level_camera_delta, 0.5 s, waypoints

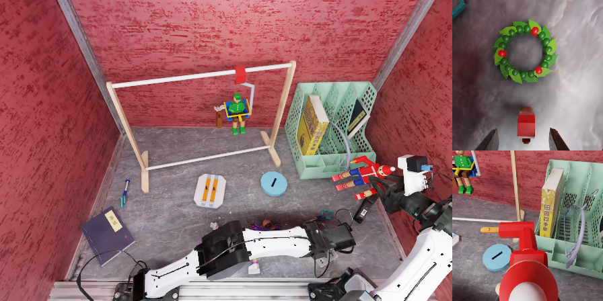R 424 543 351, -32 33 89, 94 0 34, 26. L 339 840 258, 42 88 23, 48 0 -88, 42. Camera 890, 1 77 63, 100 -2 0

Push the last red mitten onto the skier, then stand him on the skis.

R500500501501500500474 L512510504500502497501
